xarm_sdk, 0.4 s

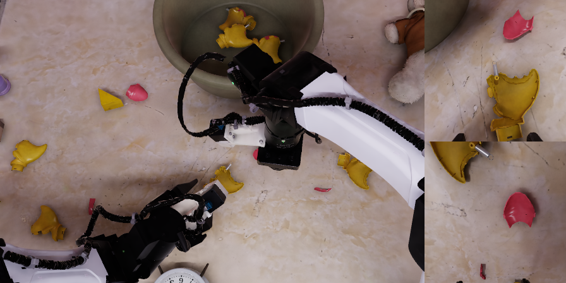R 282 -82 109, 1 -3 -100, 99 -15 2, 43. L 224 57 52, 72 -46 -52, -68 -63 -38, 46. Camera -7 -1 850, 39 4 -92, 2 -100 -4
right.set_servo_cartesian([282.3, -81.5, 109.3, 179.1, 1.7, 81.5])
right.set_gripper_position(388)
left.set_servo_cartesian([224.2, 57.0, 51.9, -144.2, -49.7, -75.9])
left.set_gripper_position(417)

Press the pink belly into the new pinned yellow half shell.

right.set_servo_cartesian([308.1, -73.2, 50.1, 180.4, 0.7, 87.5])
right.set_gripper_position(393)
left.set_servo_cartesian([224.2, 57.1, 51.9, -144.1, -49.8, -76.0])
left.set_gripper_position(409)
